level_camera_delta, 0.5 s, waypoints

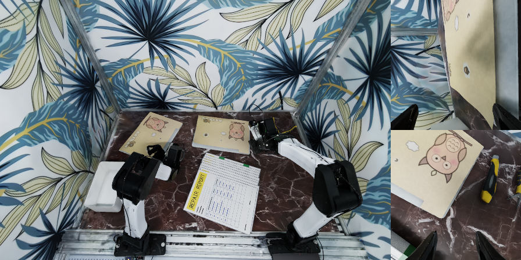R 299 785 527, 1 84 54, 91 -23 34, 51. L -226 839 504, -67 35 65, 27 94 -23, 92. Camera 896, -1 79 62, 100 1 0

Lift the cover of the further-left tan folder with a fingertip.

R426479369528468464499 L488501500501498500500
